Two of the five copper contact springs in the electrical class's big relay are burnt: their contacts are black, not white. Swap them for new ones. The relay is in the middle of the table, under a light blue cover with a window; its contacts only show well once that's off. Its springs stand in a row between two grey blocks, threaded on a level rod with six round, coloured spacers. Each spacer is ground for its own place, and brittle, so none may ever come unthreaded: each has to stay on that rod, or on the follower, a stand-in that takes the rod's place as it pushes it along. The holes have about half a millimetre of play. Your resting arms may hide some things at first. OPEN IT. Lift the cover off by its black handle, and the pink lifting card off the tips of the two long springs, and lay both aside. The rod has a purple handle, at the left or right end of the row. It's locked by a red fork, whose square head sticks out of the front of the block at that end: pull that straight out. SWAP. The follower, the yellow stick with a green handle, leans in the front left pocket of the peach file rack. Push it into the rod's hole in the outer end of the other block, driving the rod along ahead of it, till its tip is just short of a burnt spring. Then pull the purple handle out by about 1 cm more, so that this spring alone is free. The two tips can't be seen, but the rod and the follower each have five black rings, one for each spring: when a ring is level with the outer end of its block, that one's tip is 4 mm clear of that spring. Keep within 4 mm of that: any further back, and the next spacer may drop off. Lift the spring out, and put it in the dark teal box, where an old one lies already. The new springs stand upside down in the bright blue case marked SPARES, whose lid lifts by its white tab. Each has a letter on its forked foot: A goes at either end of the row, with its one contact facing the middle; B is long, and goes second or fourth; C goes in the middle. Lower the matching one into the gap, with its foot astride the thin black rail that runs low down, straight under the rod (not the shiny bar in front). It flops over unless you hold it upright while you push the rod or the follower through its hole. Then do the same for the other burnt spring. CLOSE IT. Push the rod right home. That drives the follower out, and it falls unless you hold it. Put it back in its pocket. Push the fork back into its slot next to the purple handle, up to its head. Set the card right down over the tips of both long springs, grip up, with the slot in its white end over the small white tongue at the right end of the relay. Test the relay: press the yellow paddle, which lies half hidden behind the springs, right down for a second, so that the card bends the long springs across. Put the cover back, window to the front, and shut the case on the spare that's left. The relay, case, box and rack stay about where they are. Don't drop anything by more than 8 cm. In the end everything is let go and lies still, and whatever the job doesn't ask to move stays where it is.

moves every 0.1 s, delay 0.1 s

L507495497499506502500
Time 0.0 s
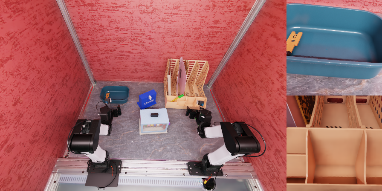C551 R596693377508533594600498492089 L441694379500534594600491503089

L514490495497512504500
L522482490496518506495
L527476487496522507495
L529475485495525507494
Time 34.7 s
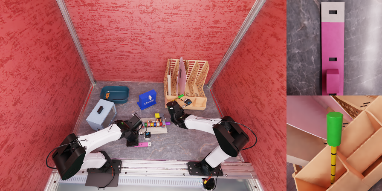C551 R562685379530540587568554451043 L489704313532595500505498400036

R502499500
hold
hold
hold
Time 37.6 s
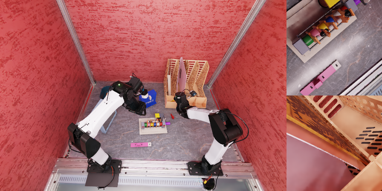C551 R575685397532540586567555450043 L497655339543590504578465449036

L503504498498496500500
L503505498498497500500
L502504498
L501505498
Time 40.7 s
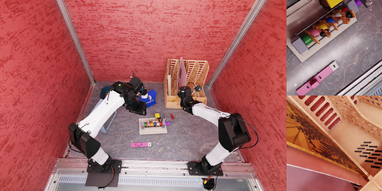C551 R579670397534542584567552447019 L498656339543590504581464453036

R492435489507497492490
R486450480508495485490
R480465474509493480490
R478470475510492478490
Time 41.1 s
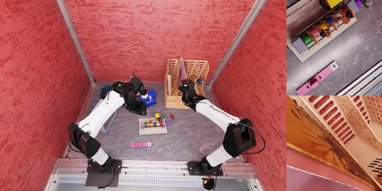C551 R576653395534535587573548452018 L498656339543590504581464453036

R480469477513492478490
R481465479515492479490
R481462479517491480490
R480461479518491481490
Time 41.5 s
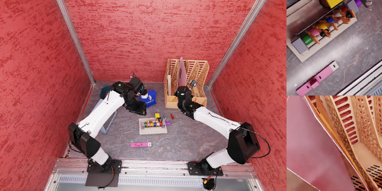C551 R567652387530522593590527464019 L498656339543590504581464453036

R480462479518491481490
R479463478518491481490
R477464478518490481490
R476464477518489482490
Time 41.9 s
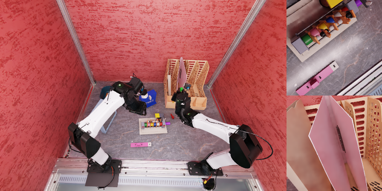C551 R561650383524509597596509475019 L498656339543590504581464453036

R475466477518488482490
R475468476518487482490
R473472476518486481490
R471476476517486480490
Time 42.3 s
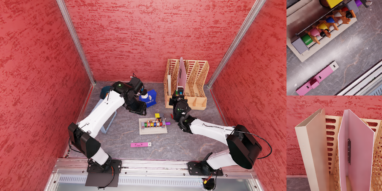C551 R553648377514497599598488486019 L498656339543590504581464453036

R470477476517485480490
R470480475517486480490
R470484475517486479490
R470486474516486479490
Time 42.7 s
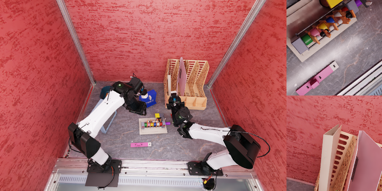C551 R546646372500485599594466495019 L498656339543590504581464453036

R470487473516485479490
R470487473516485480490
R470491472516485479490
R470494472516485479490
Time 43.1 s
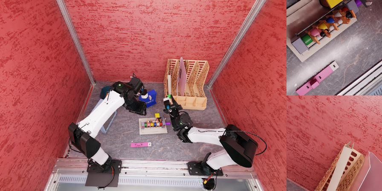C551 R538647366484479596583445501019 L498656339543590504581464453036

R470496471515485479490
R470496471515485479490
R470497471515485479490
R470500471515485479490
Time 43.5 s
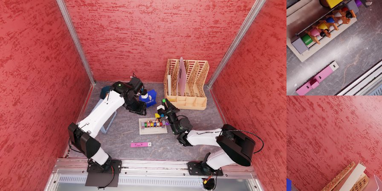C551 R530650360468477592567426505019 L498656339543590504581464453036

R470505471514485479490
R470507470513485478490
R470509470513485478490
R471511470513484477490
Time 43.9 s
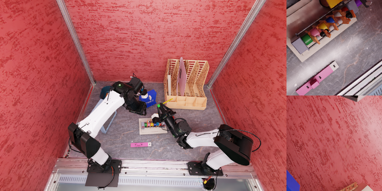C551 R522654354452479585547412504019 L498656339543590504581464453036

R471515470512485477490
R472518470512485476490
R472520470512485477490
R473521470511485477490
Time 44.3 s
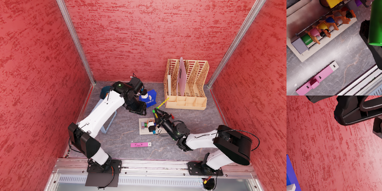C551 R514659347438485577524403500019 L498656339543590504581464453036

R473520471512485478490
R474516472512486480490
R479511478510488485490
R482508481508490488490
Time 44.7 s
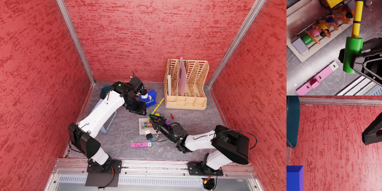C551 R507667341427495569501400493019 L498656339543590504581464453036

R484504484507491492490
R484501485507492494490
R485499486506492496490
R486495487506493497490
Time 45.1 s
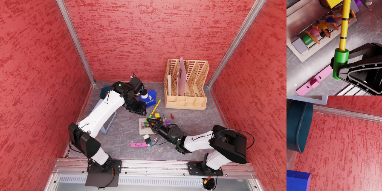C551 R504672338424502565488401489019 L498656339543590504581464453036

R487492488505493499490
R486491489506493499490
R485492490506493499490
R486492491506493500490
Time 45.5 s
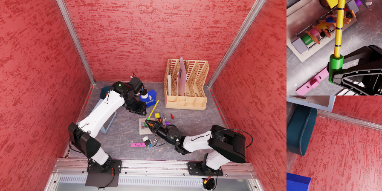C551 R502675336422505563481403485019 L498656339543590504581464453036

R488489492505494502490
R491487492504495503490
R492484492503495504490
R492483493503495505490
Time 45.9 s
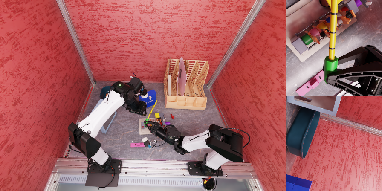C551 R501676336422507562479404483019 L498656339543590504581464453036

R492483493503495505490
R494485494502496505490
R496487495502497504490
R499490497501498504490
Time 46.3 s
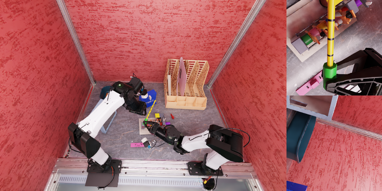C551 R499675335419505559480404481019 L498656339543590504581464453036

R500491499501499503490
R500493500
R501495501
R501496501
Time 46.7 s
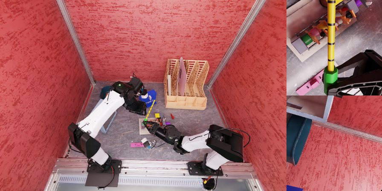C551 R499673334418503558483404480019 L498656339543590504581464453036

R501498501
hold
hold
hold
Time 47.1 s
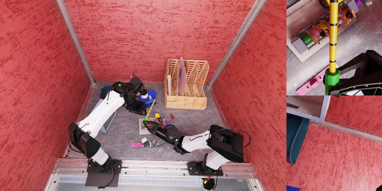C551 R499672334418502558484404479019 L498656339543590504581464453036

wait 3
L505507506501499500500
L511514511502499500500
L516522515
L517524517503499500500
L514520516
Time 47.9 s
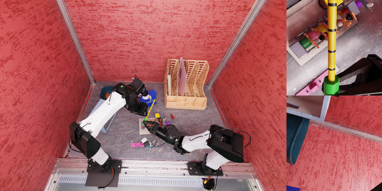C551 R499672334418502558484403479019 L500660339543590504580464453036

L512519514
L511516513
L510517511
L508514509
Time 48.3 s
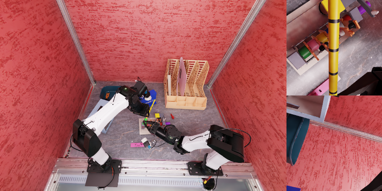C551 R499672334418502558484403480019 L503665342543590506581465452036

L507513507
L507512506
L507512504499500500500
L507513504
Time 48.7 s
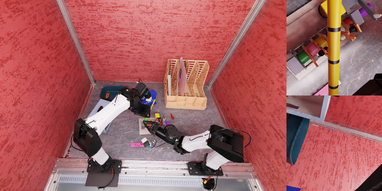C551 R499672334418502558484403480019 L504668342543590506580465452036

L507513504
L506512503
L505509504
L504506505
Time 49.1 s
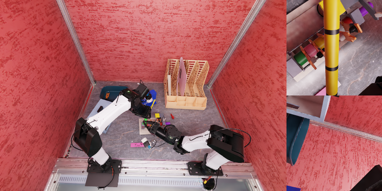C551 R499672334418502558484403480019 L505670342543590505580465452036

L503506505
L503506504
L503506504
L502505503
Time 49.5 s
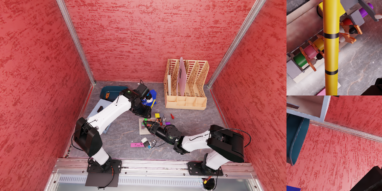C551 R499672334418502558484403480019 L506670342543590506580465452036

L502503502
hold
hold
L500501500499500500464
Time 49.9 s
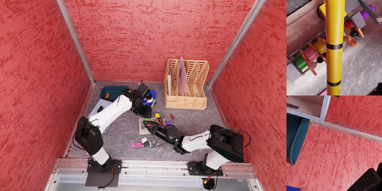C551 R499672334418502558484403480019 L506671343543590505581464453036

L500501499499501500464
L500500499499501500486
L500500500499500500494
L500500500499500500494
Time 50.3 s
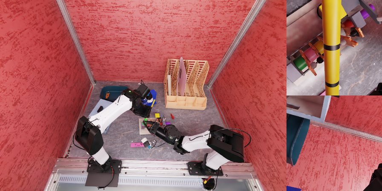C551 R499672334418502557484403480018 L506671343543590505580465452008

L500499500499500500494
L500499499
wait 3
R500499500501500500528
R500499500501500500528
R500499500501500500519
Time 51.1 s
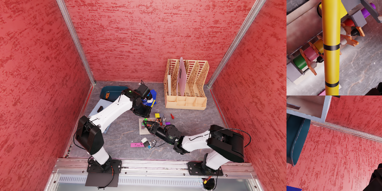C551 R499672334418502557484403480035 L506672342542591504581464453008

L500496502
L501496503
L501496502
L501497502
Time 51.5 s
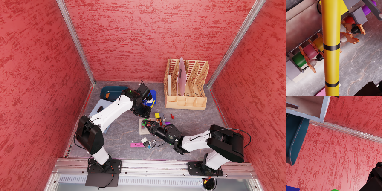C551 R499672334418501557484404479045 L506672342542591503581464453008

L501497502
L501497502
L501497502
L501497501
L500498501
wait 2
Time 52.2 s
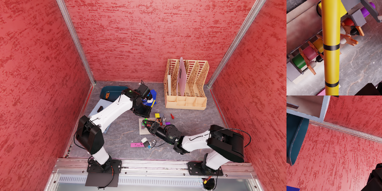C551 R499672334418501557484404479045 L506672342543590504581464453008

hold
R514503494498502500500 L491498501
R528505488497503500500 L483497503500502502494
R528505488497504500500 L484497502
R526498484493502501500 L480486501503504505494
R523495481489501500500 L479474499507506508494
